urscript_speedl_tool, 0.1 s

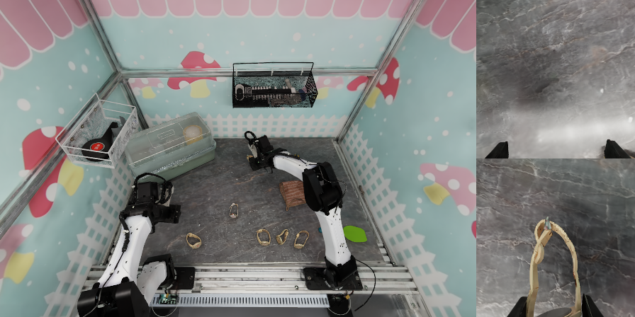R 89 802 634, -25 82 51, 90 0 44, 36. L -277 761 343, 4 91 42, 100 0 -9, 71. Camera 861, 0 77 64, 100 0 0

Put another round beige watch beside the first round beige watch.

speedl(in_tool([0.006, -0.002, -0.001, 0.00, 0.00, 0.00]), a=5) # right
rq_move(182) # right
speedl(in_tool([0.000, 0.000, 0.000, 0.00, 0.00, 0.00]), a=5) # left
rq_move(53) # left
